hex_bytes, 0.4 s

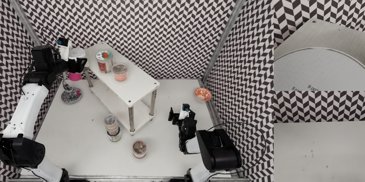R 247 756 485, 3 18 98, 100 0 -3, 90. L -297 469 601, 33 31 89, 94 -1 -35, 84. Camera 883, -1 77 64, 100 1 0

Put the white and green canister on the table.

8008008008008008000005A785F6D38998397F3853
